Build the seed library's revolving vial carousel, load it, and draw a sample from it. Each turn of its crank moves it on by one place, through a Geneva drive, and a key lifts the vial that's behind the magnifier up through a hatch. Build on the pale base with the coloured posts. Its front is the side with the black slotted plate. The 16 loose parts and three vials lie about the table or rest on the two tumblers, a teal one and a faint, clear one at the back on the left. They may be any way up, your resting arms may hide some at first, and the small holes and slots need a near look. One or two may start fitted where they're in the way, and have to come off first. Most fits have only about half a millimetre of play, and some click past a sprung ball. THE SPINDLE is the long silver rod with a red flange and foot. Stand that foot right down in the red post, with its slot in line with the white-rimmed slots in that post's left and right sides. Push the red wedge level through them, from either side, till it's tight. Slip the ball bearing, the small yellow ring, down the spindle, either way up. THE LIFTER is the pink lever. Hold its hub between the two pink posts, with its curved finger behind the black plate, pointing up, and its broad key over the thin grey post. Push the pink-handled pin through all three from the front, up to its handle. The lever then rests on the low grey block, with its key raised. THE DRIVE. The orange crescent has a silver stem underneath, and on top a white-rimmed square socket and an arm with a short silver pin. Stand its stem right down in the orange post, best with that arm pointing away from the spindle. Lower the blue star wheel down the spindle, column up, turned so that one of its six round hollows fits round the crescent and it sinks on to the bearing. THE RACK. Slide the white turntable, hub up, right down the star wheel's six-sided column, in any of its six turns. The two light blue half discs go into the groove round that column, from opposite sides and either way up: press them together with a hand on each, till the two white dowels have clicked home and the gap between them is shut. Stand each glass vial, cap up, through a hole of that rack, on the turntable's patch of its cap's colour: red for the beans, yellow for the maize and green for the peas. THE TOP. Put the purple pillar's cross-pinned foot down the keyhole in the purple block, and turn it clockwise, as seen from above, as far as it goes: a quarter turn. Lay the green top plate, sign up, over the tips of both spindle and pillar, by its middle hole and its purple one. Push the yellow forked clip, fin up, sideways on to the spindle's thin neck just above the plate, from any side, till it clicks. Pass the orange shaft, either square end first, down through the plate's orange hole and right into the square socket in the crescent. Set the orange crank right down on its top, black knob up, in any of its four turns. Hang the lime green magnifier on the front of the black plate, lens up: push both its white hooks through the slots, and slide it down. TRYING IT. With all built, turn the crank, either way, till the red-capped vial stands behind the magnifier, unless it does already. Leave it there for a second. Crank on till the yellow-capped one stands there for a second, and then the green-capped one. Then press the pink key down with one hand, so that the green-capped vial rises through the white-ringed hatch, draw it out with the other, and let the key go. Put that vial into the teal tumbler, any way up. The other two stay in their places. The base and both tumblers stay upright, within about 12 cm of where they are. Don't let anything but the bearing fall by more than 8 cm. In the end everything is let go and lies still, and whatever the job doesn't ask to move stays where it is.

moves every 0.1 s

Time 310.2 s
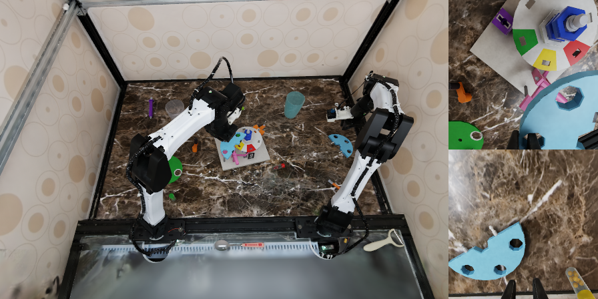C562 R622715389486599500503500600017 L497691363511599510583496445008

L497504535500481503493
L497512533500482502493
L496516531501484502493
L496516528502485501493
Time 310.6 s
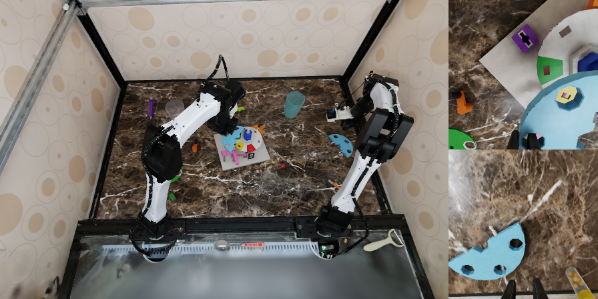C562 R622715389486599500503500600017 L497699373507599508591497459008

L498508524504488500493
L502503522505490499493
L505499519505491499493
L506499518504492500493
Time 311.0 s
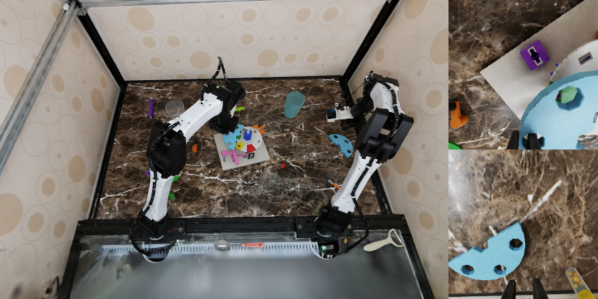C562 R622715389486599500503500600017 L498705378506599509594497466008

L505500516504493500493
L502497512504494500493
L503492507504496500493
L505489504503497501493
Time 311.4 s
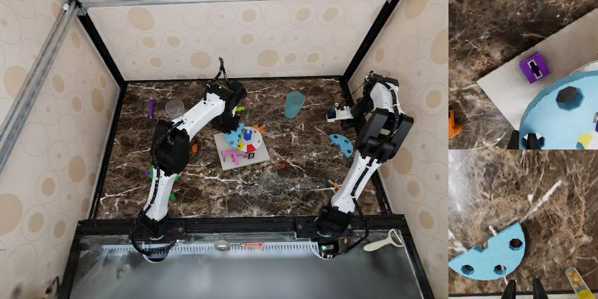C562 R622715389486599500503500600017 L500707380506599510595497470008

L506489502503497501493
L507489501503498501493
L507489498
L505489499
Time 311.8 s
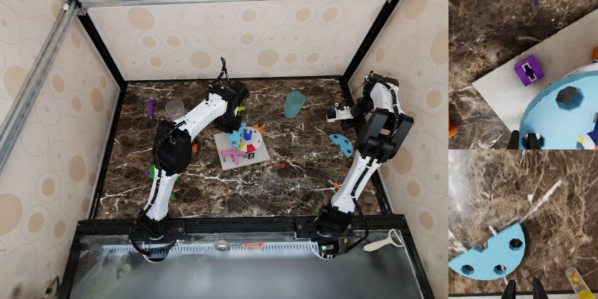C562 R622715389486599500503500600017 L502707381507599511596497471008

L502489501502498501493
L499489501502498502493
L499489501502498502493
L498489501
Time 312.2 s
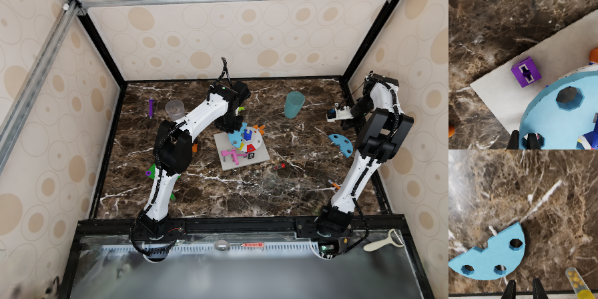C562 R622715389486599500503500600017 L503707381507599511596497471008

L498489500
L499491500
L499494499
L499497499
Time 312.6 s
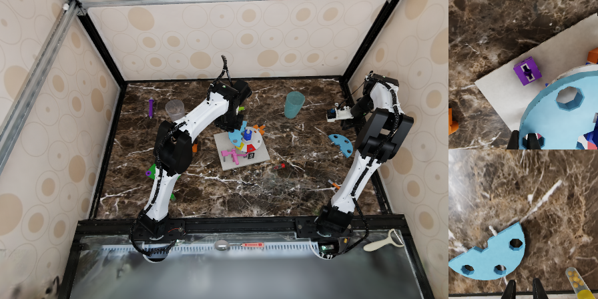C562 R622715389486599500503500600017 L503705381505599512596499472008

L499498500
hold
hold
hold
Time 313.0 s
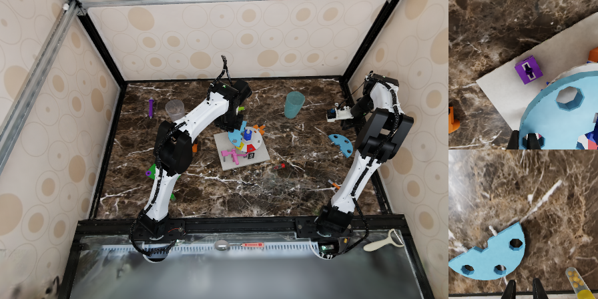C562 R622715389486599500503500600017 L502705381504599512596499472008

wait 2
L503500500
L506499499500499500493
L509499498
L507501498
L503504497
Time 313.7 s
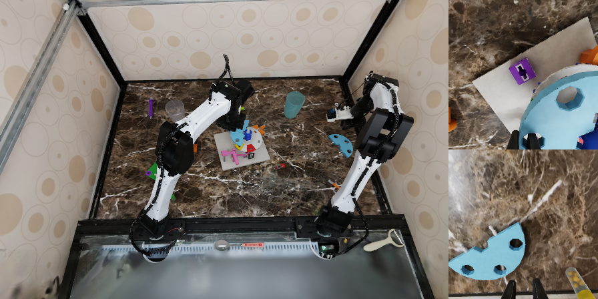C562 R622715389486599500503500600017 L505703381505599513596499473008

L500505498
L500504499
L500504499
L500503499
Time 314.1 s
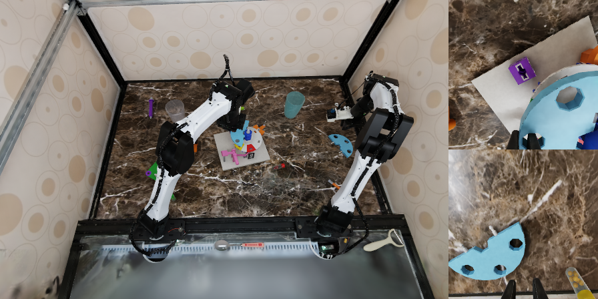C562 R622715389486599500503500600017 L505704381505599513596499473008

L500503499
hold
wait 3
L501500500
L502500500
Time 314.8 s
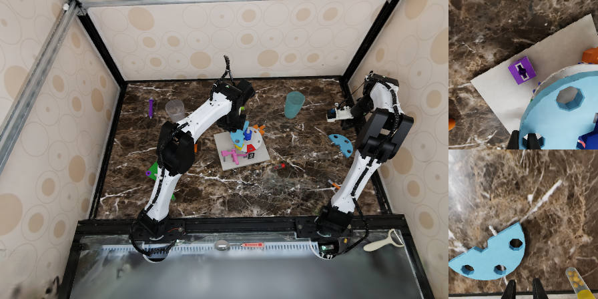C562 R622715389486599500503500600017 L505704380504599512596499473008

L505500499
L506500499500501499493
L507499498
L507499498500502499493
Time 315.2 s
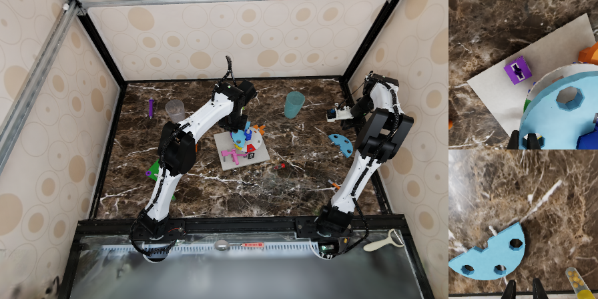C562 R622715389486599500503500600017 L506704380504599512596499473008

L506499499
L504500499
L502500500
L502500500
hold
L502500500
L502500500
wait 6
L501500500500500499514
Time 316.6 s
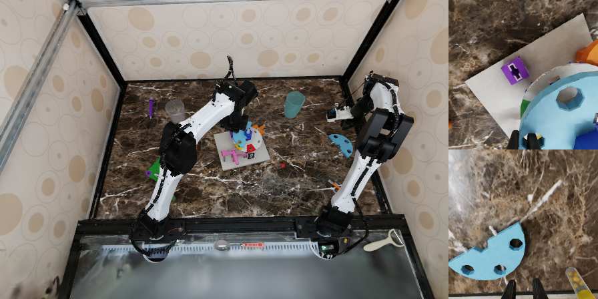C562 R622715389486599500503500600017 L507704380504599512596499472009

L501500500500500499507
L501500500501500500505
hold
hold
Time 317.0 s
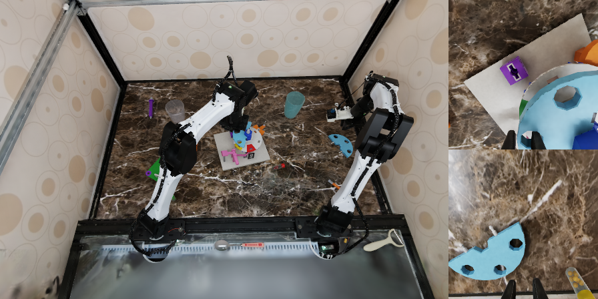C562 R622715389486599500503500600017 L507704380505599512596499472015

hold
hold
hold
hold
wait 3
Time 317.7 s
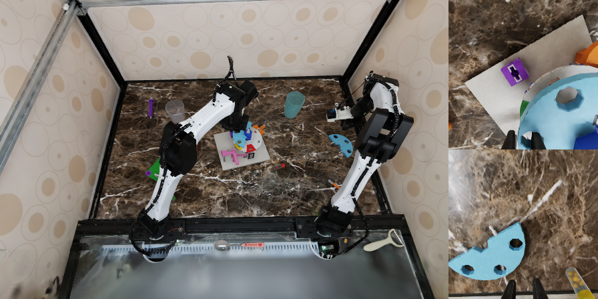C562 R622715389486599500503500600017 L507705380504599513596500472015

hold
hold
R499510500
R498518500
R498520500
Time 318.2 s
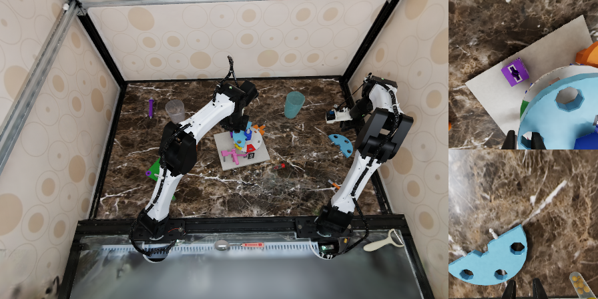C562 R622718389486599499503501600017 L507705380504599513596500472015

R498518503
R499516505
R499517504
R499517502
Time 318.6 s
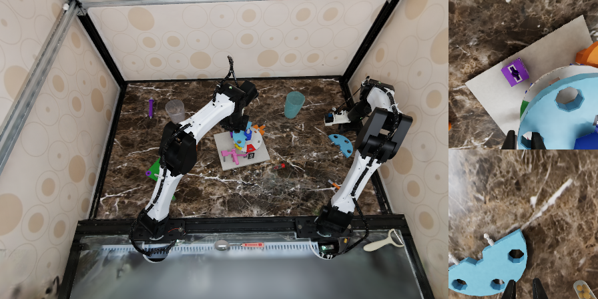C562 R622722389487599500503500600017 L507705380504599513596500472015

R499515502
R498515501
R498516501
R497517500
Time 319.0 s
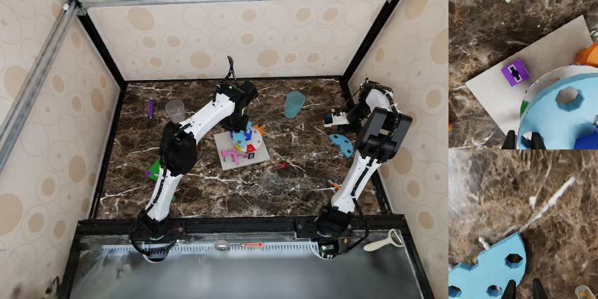C562 R622724389487599501503499600017 L507705380504599513596500472015

R497516500
R497513500
R497511501
R497510500
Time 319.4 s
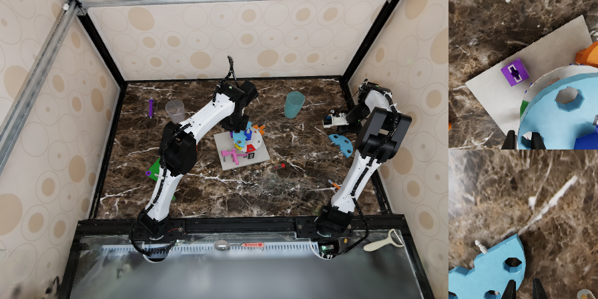C562 R622725389487599502503499600017 L507705380504599513596500472015

R497509500
R496509499
R496509499
R497508499
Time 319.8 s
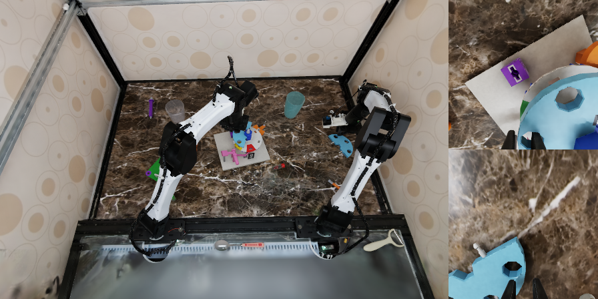C562 R621727389487599501503500600017 L507705380504599513596500472015

R498505500
hold
hold
R499502500
R499505500
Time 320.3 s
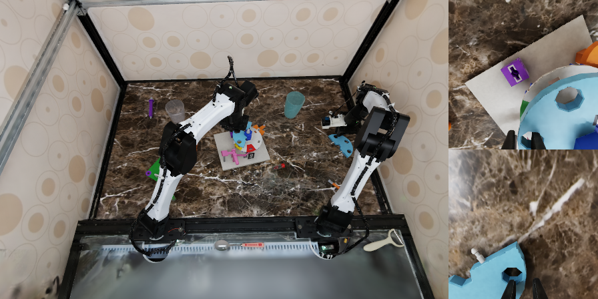C562 R621728389487599500503500600017 L507705380504599513596500472015

R499508500
R499509500
R499509500
R499508500
R499508500
R499508500
R499508500
R499508500
R499508500
R499508500
R499508500
R499505500
R499501500
R499501500500501500483
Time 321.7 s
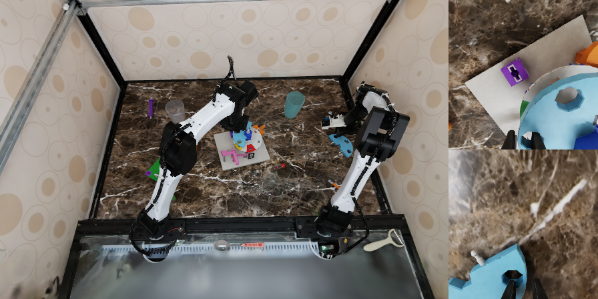C562 R621728389486599500503501600011 L507705380504599513596500472015

R499501500500501500483
R500501502
hold
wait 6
R500499501500500500514
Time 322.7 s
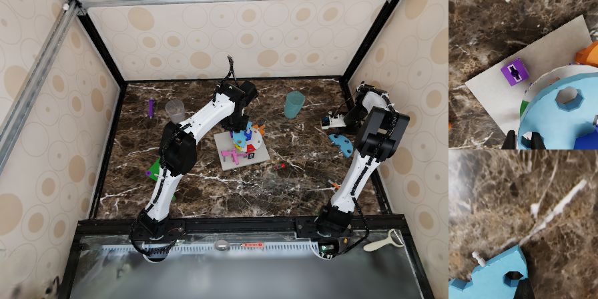C562 R621728389486599500504501600001 L507705380504599513596500472015

R500497500500500500509
R500496500500500500514
R499496497498500500506
R499496497498500500505
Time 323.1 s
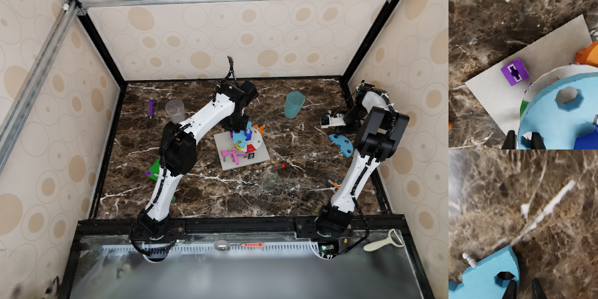C562 R621728391487599503504498600016 L507705380504599513596500472015

R499496494497500500500
R499496494497500500500
R499496494497500500500
R499496494497500500500
R500496496
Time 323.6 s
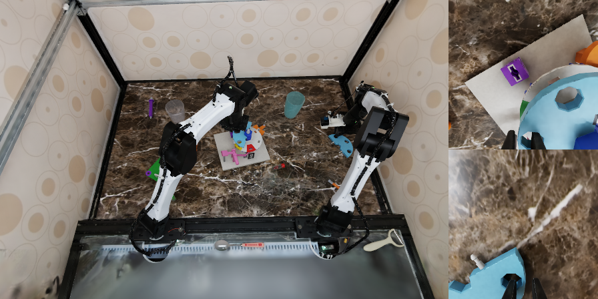C562 R620728389486599500504501600016 L507705380504599513596500472015

R502496500
R503496503
R503497504
R502498503
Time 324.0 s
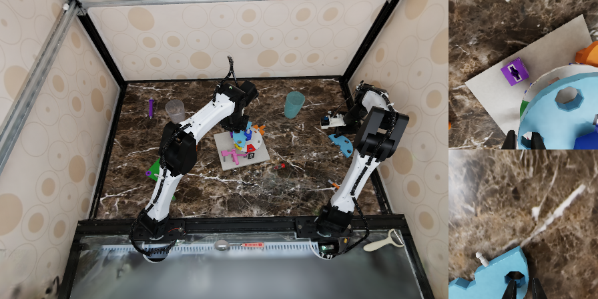C562 R620728389486599499504502600016 L507705380504599513596500472015

R502499502
R502499503
R502499502
R502499502
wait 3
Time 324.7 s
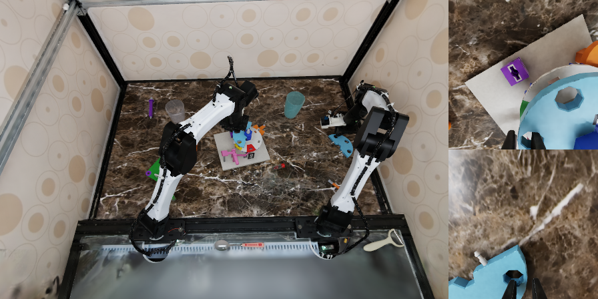C562 R620727389487599499504501600016 L507705380504599513596500472015

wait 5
R499502500
R499504500499500501500
R499507499
R499509499497500501500
R499511499497500501500
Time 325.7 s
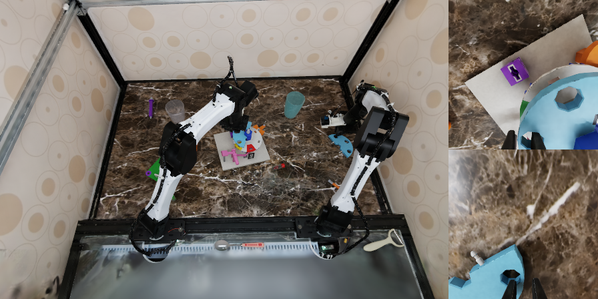C562 R620728390487599500504501600016 L507705380504599513596500472015

R499512498496500502500
R499510498497500501500
R499507498
R499507498
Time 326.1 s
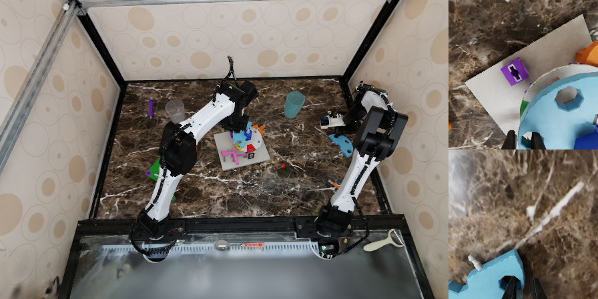C562 R620729390486599499504502600016 L507705380504599513596500472015

R500507498
R500507498
R500507498
R499506498
R500506498
R500506498
R500506498
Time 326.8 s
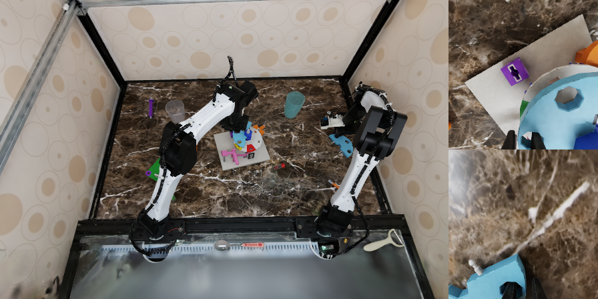C562 R620730390486599497504503600016 L507705380504599513596500472015

R500502499
R500500500
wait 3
R500500500500500500484
R500500500500500500484
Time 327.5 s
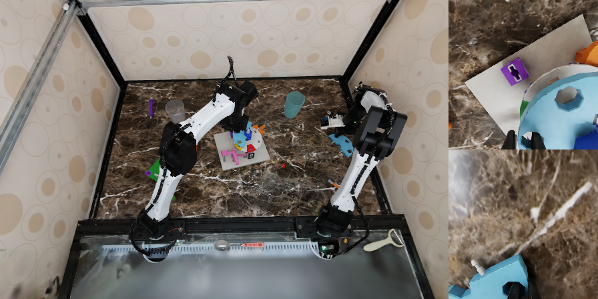C562 R620730389486599497504504600009 L507705380504599513596500472015

R500500501501500500492
R500500501501500500492
R500500501501500500492
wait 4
R499488501 L500491500501500498500
R499476501 L500482499503500497500
R485471500501504500492 L499472498503500497500
R471468497501508501492 L497465499503500498500
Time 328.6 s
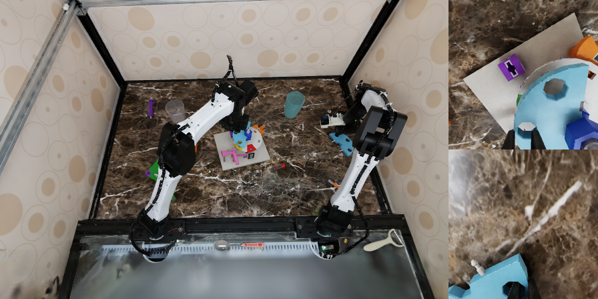C562 R619729390486599497506504600009 L508701378507599513596497471015

R464469494500510501492 L495466501503500499500
R458466494502512501492 L491472506507500497500
R458464496504514500492 L487480507511501495500
R455466495504516501492 L486483509514501492500
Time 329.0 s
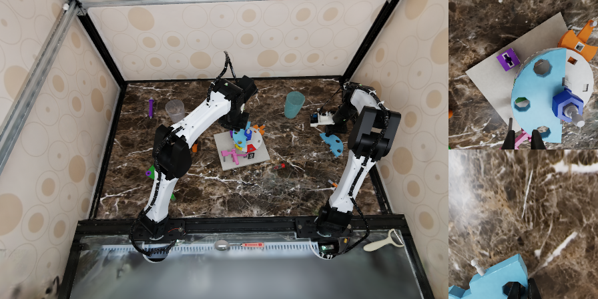C562 R608726388486599496513506599009 L508695376511598514595494470015

R468471499505513501492 L492484515514501493500
R467472500505514502492 L496488523517501491494
R464473499505515502492 L496495526518501490494
R457471497505516502492 L492501523518501490500
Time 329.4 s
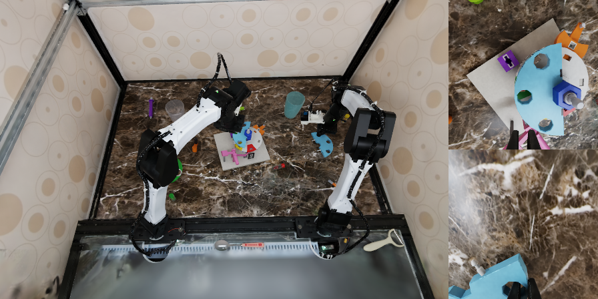C562 R596723387487599497526506596009 L505694374519595523593489466008

R466472499505512502492 L496494525516500491500
R465471500506513502492 L499489528519500489500
R464473499506515502492 L500490528520501488500
R458472497505517502492 L495495524521501488500
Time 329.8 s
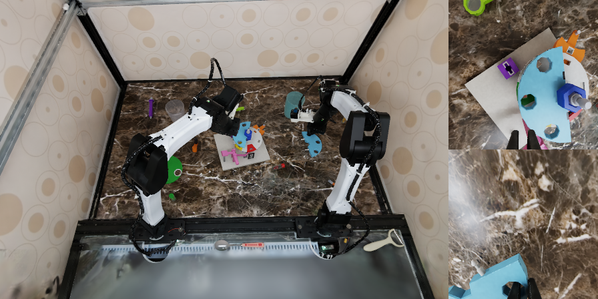C562 R585720386487599500536505593009 L504696374528591531592484463008

R466473499505513502492 L497491526518500490500
R466473500506513502492 L499493528519500489500
R466473498505515502492 L499498529520500488500
R460472496505517502492 L495507526521500488500
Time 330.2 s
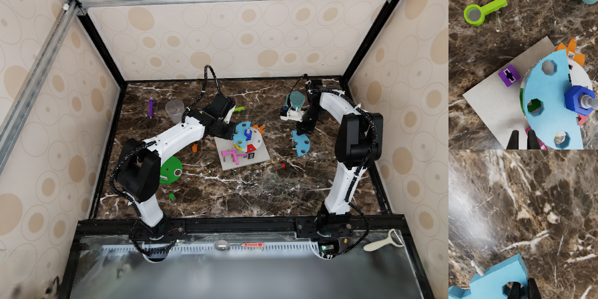C562 R573718386487599502546504589009 L502701375536585539589480460008

R468473498505513502492 L497499527519500490500
R468473498505513502492 L503493529518500491492
R468473498505515502492 L506491529517499492492
R462471497506517502492 L504498524515499493500
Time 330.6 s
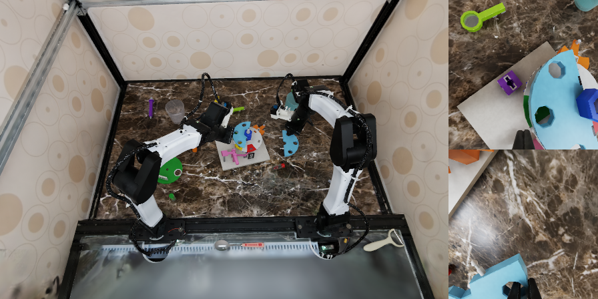C562 R562716384488599503556505583009 L502705377542579545587478457000

R469471499506513502492 L500498521512498495500
R468468500507514502492 L502498520511498496500
R469468502507515502492 L503498521510498497500
R467466504508515502492 L503503519509497498500
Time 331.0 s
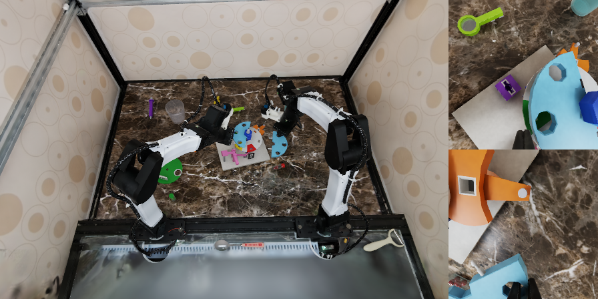C562 R551714382489599504564504576009 L503706378545575548586476455000

R473468504508511503492 L501504517507497499500
R477471504506510503492 L499504516506497500500
R482474504505509503492 L499503515506497500500
R480474506506507503492 L498503515505497500500
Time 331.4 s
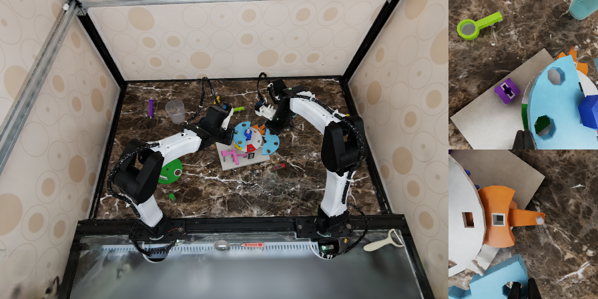C562 R544711383490599508570502571009 L504707378546574549586476455000

R480478505505505503492 L498503514505497500500
R484482502503504502492 L498503515505497500500
R488485504503503502492 L497503513504497501500
R490486505503503502492 L497501510504498501500
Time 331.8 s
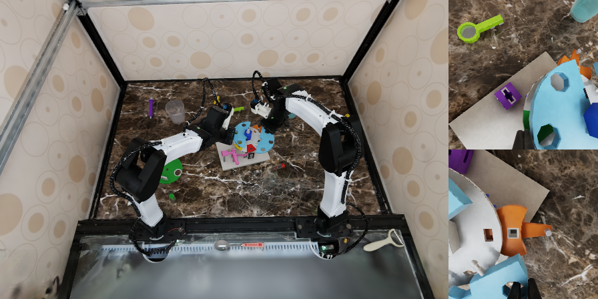C562 R540709383489599510572501569009 L504708380546573551586477455000

R489487505503502502492 L497499507503498501500
R488486505503501502492 L498498504
R488485505503501502492 L498499502
R491485504503501502492
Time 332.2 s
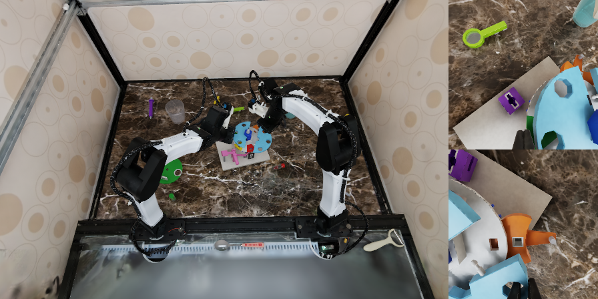C562 R537710384490599509573501568009 L504707382545572554587479456000

R494485503503501502492
R496486502503500502492
R496486503503500502492
R496487503503500502492
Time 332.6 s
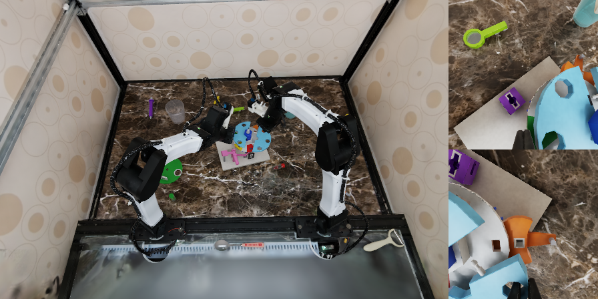C562 R537708384489599510573501568009 L504707382545572554587479456000

R497489502503500502492
R498492500
R499493500
R500493500
R500493500
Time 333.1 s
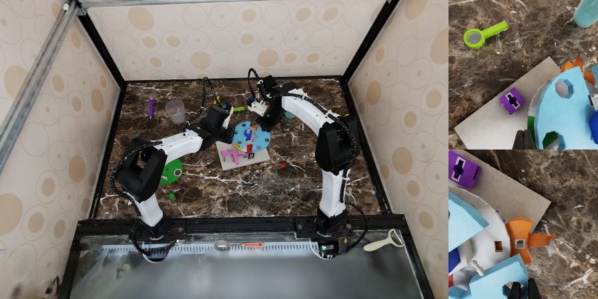C562 R536707385489599511573501568009 L504707382545572554587479456000

R500494500
R500497500
hold
R500503499
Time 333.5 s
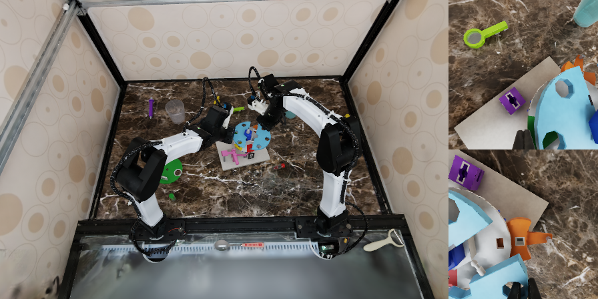C562 R536706385488598513573500568008 L504708382544572554587479456000

R500503499
R500503499
R500503499
R500503499
R500502500
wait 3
L502500500
L504499499500501499500
L506499499
L508499498500502499500
L507498498
L506499499
L505499500
L505499500
L505498500
L506499499
L505499500
L505499500
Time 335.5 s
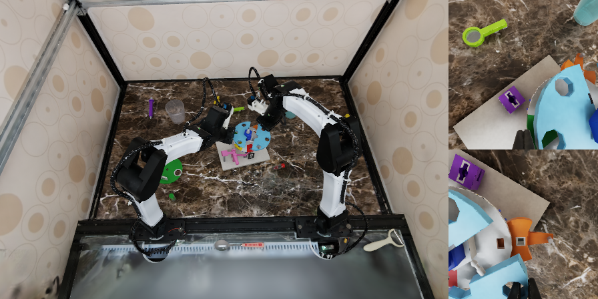C562 R536706385488598512573501568008 L504708381545572553587479456000

L504498501
L503497501
L502496502
L502496502
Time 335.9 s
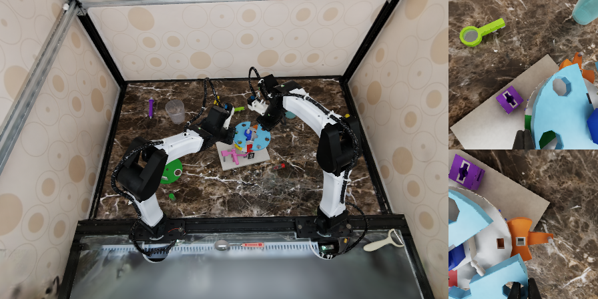C562 R536706385488598512573501568008 L505708381545572553587479455000

L501497501
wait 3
R497500501499500499492
R494500502497499499492
R493500502497499499492
